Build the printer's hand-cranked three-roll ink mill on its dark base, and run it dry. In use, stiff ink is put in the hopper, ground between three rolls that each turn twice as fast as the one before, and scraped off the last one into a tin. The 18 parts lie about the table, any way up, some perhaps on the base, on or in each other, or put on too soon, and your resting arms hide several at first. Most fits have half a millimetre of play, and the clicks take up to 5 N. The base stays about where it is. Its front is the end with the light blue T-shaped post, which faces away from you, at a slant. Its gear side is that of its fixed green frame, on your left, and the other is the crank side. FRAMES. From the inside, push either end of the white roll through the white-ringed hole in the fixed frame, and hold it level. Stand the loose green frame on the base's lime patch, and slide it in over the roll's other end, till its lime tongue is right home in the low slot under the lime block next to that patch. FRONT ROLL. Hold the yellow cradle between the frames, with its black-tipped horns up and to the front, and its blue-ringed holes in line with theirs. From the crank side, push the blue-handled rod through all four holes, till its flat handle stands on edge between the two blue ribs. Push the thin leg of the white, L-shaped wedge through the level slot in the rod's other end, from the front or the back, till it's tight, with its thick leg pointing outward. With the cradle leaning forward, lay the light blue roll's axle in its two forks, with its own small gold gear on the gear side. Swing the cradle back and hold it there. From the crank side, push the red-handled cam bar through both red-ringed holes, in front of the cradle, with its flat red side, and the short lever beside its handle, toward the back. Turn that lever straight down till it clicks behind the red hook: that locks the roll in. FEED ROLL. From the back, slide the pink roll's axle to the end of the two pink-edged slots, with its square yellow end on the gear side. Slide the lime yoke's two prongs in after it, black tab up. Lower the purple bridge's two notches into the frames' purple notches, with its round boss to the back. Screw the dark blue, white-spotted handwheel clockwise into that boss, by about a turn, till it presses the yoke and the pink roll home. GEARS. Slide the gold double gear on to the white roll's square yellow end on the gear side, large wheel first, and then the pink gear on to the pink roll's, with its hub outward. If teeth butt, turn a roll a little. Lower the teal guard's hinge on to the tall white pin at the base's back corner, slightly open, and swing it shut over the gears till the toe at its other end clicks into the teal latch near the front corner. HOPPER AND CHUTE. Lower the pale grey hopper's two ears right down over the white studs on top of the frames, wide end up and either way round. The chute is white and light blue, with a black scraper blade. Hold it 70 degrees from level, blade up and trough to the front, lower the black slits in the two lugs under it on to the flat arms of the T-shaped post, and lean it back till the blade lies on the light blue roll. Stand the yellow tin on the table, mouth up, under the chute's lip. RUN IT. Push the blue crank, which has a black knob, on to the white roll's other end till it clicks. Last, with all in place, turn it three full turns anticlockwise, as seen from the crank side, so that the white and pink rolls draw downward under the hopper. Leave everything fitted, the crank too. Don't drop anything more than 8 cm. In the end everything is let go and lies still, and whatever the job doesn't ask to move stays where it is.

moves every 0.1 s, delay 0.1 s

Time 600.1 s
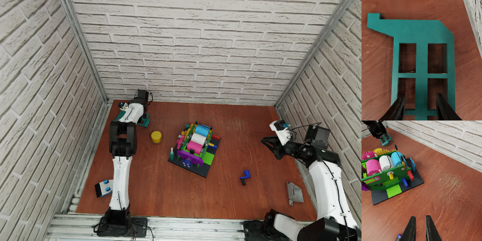C552 R591665353447554565577499563015 L434719424463583541534472590041

L497505504
L498504502
hold
hold
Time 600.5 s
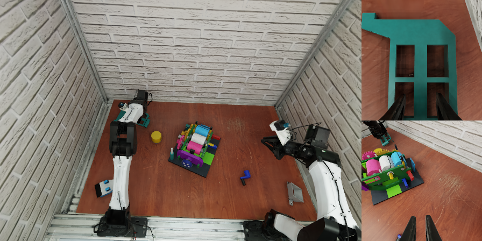C552 R591665353447554565577499563015 L434721425463583541535472589041

L500499501500501500466
L500499501500500500466
L500500500500500500483
L500500500500500500492
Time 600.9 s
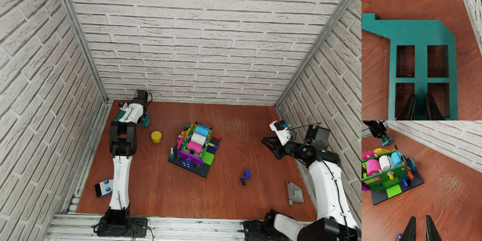C552 R591665353447554565577499563015 L434721425463583541536472589016

L500500499500500500492
L500500499500500500492
L500496499
L500492499
L500482499
L500472498
L500473499
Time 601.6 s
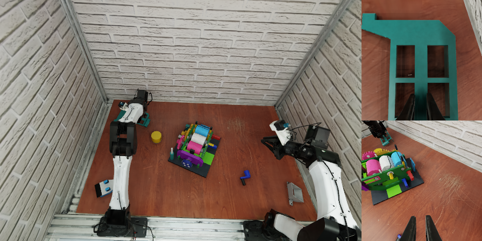C552 R591665353447554565577499563015 L434720425463584541536472589016

L500479499
L500485497
L500486498
L500485500
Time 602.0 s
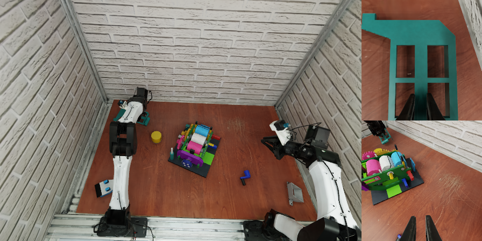C552 R591665353447554565577499563015 L434717425463584540536473589016

L500485500
L500485501
L500485502
L500486502
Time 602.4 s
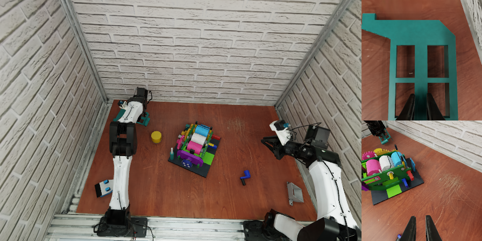C552 R591665353447554565577499563015 L434717425463584539536474590016

L500487503
L500490502
L500495501
hold
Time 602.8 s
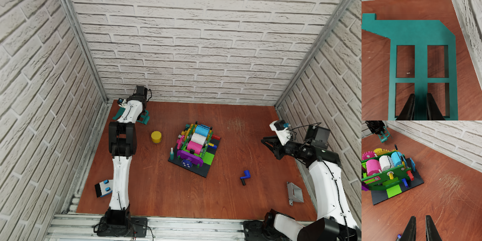C552 R591665353447554565577499563015 L434714425463583541536472589016

L500503500
L500504500
L500504500
L500503500
L500503500
L500503500
L500503500
L500503500
L500503500
L501489501
L502474502501500499490
L505458506506501497490
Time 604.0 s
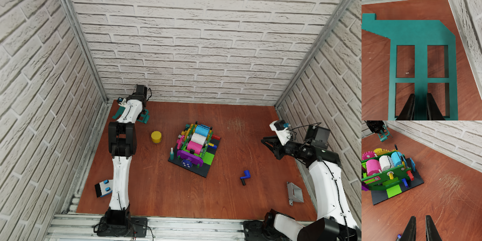C552 R591665353447554565577499563015 L434710426463583543536471589016

L509453507508502495490
L513445506510503493490
L516429508515503492490
L518418507518504491490
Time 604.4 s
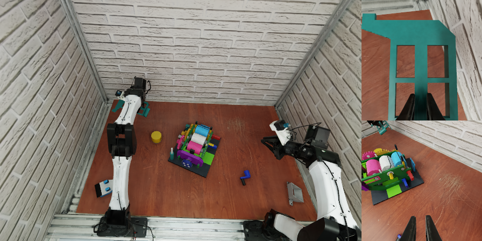C552 R591665353447554565577499563015 L435698430467580550536462585016

L520414505519504490490
L523415504520506488490
L526421502520507487490
L531431499518510485490
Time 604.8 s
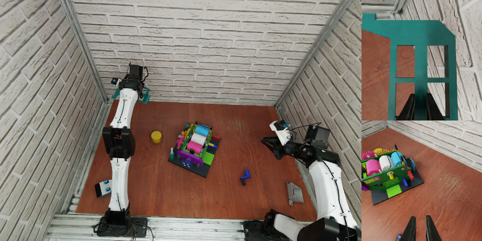C552 R591665353447554565577499563015 L438675432474572564535445576016

L535434500518512484490
L539439501518514483490
L542441502519515482490
L545446500518516482490
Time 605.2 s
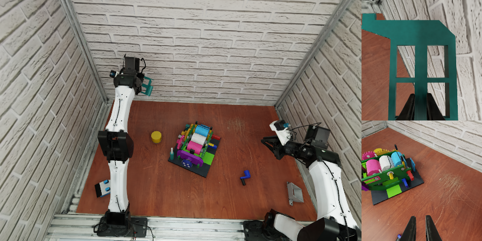C552 R591665353447554565577499563015 L446656431490564576533430563016

L546451499517517482490
L548457498515519482490
L549461497514520482490
L550464494514522481490
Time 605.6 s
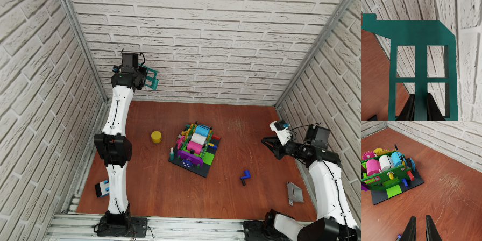C552 R591665353447554565577499563015 L456644430510554584529418549016

L551464490514523481490
L552464486514524481490
L553461483514525481490
L553464479514527482490
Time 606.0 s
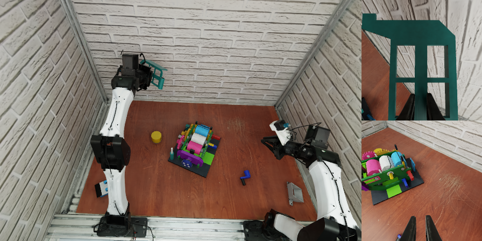C552 R591665353447554565577499563015 L466640428530546583523412541016

L552467475514527482490
L549473471513528483490
L548476468513529484490
L545480465514529485490
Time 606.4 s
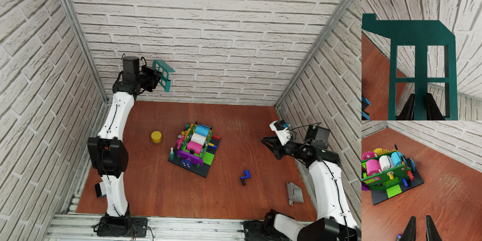C552 R591665353447554565577499563015 L479637421556533576515406530016

L544485462514530485490
L540494460514529487490
L537498460514529488490
L529497466513524490490
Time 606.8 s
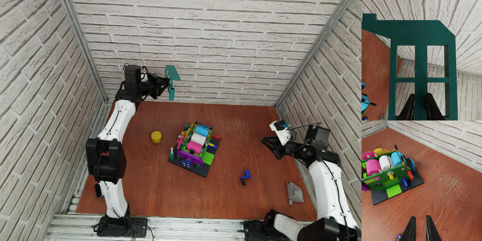C552 R591665353447554565577499563015 L489640412576521562509403523016

L525501468513521492490
L521506467513519493490
L520514465513519494490
L517507472512516495490
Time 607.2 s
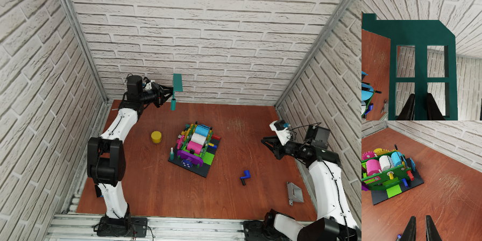C552 R591665353447554565577499563015 L494647405586513549505402517016

L514509474512514495490
L512513474512513496490
L512526472510512496490
L510520476508511497490
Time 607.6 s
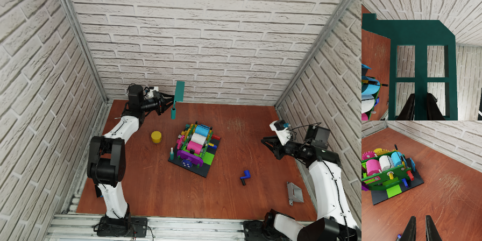C552 R591665353447554565577499563015 L496655399591508542503401512016

L510520475509510497490
L509523473509510498490
L509535469507511498490
L508528474505510498490
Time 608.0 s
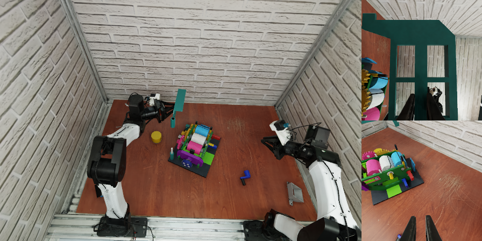C552 R591665353447554565577499563015 L497662393593504537502400507016

L508526475506509498490
L507526475506508498490
L507529474505508499490
L506528476503508499490
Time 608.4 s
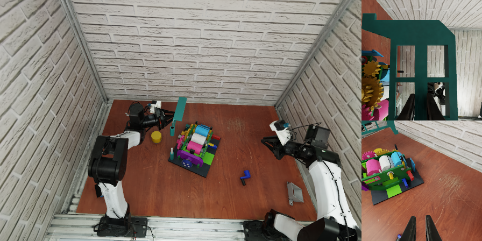C552 R591665353447554565577499563015 L497670387595502532501400503016

L506521480503507499490
L506518483503507499490
L505518486503506499490
L505519487501505499490
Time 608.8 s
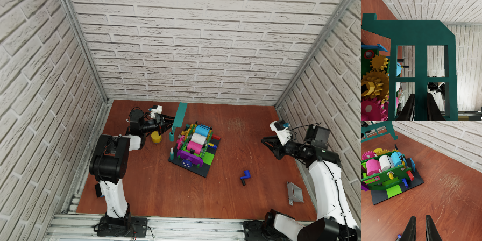C552 R591665353447554565577499563015 L498674383595501530501400501016

L505520487500505499490
L505519487500505500490
L505518488500505500490
L505518488500504500490
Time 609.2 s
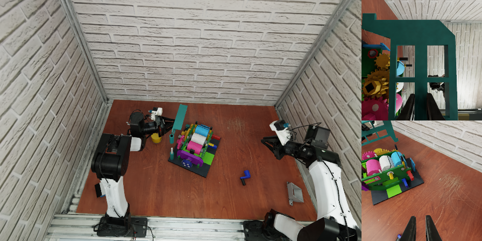C552 R591665353447554565577499563015 L498677383596500529500400500016

L505517488500504500490
L504515489500504500490
L505512490500504500490
L504511490500504500490
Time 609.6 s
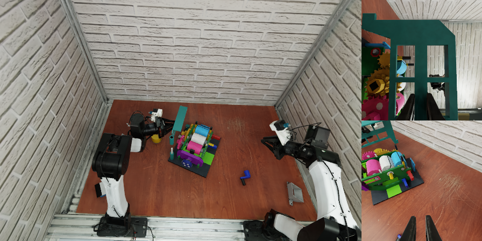C552 R591665353447554565577499563015 L498679382596500529500400500016

L504511490500504500490
L505511490500504500490
L504510491499504500490
L503505494
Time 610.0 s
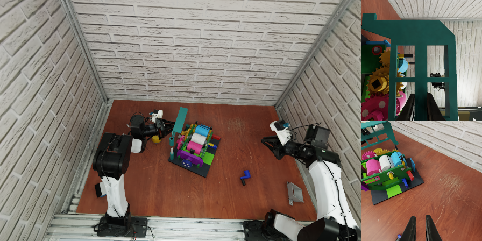C552 R591665353447554565577499563015 L498681381596500527500400500016

L501501497
hold
hold
hold
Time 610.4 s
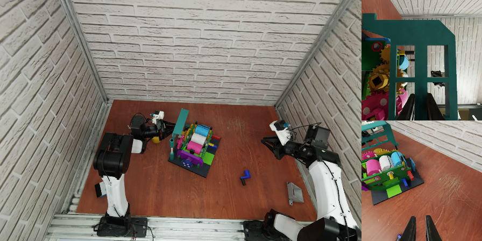C552 R591665353447554565577499563015 L499681379597500524500400499016

hold
L500503500
L500505500
L500507500
L500507500
L500507500
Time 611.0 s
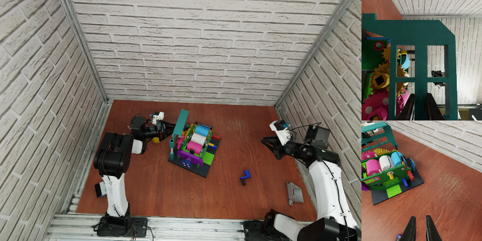C552 R591665353447554565577499563015 L499683379597500524500400500016

L500506500
L500504501
L501502501
hold
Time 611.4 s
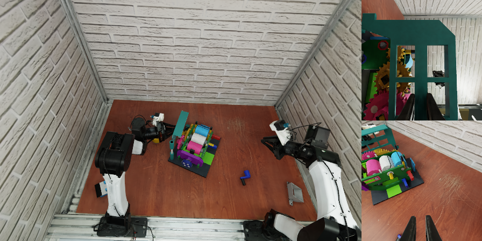C552 R591665353447554565577499563015 L499685379597500524500400501016

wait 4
L500501501
L500502501
L500504501
L500505501
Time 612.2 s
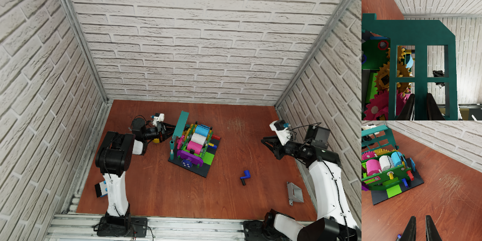C552 R591665353447554565577499563015 L499685379597500524500400500016

L500505501
L500505500
L500503500
hold
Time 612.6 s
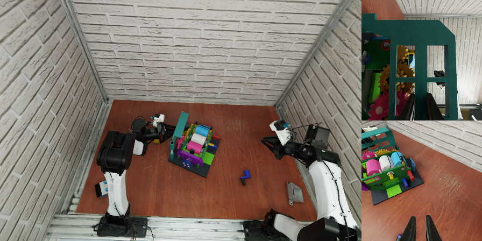C552 R591665353447554565577499563015 L499687379597500524500400501016

hold
hold
hold
hold
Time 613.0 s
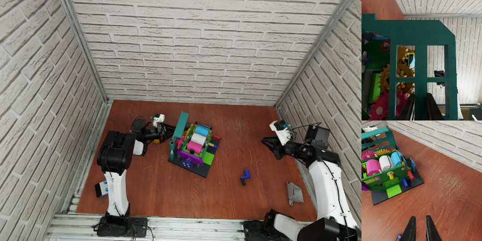C552 R591665353447554565577499563015 L499687379597500524500400500016

L499508500
L499515500
L499522501
L500526501
L500517500
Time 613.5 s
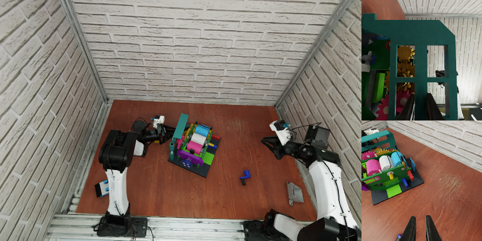C552 R591665353447554565577499563015 L499691379597500524500400502016

L500510500503500500490
L500512500
L500512500
L500511501
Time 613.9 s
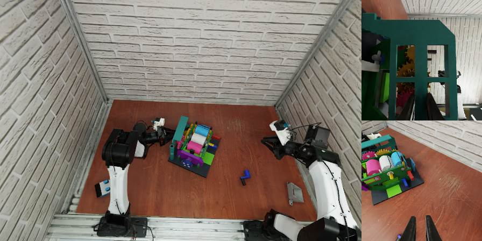C552 R591665353447554565577499563015 L499695379597500524499400501016

L500508501
L500508501
L500509501
L500509501
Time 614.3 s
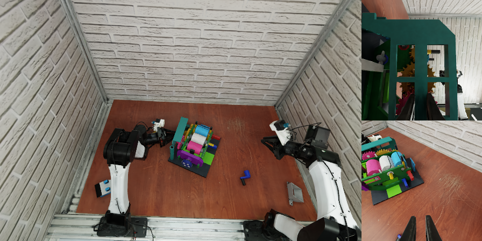C552 R591665353447554565577499563015 L499697379597499524499400501016

L500507501
L500505501
L500503501
L500503501
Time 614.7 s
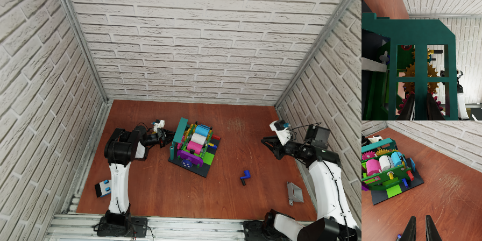C552 R591665353447554565577499563015 L499699379597499524499400500016

L500503501
L500503501
L500503501
L500502501
L500502501
L500502501
L500502501
L499503501
L499502501
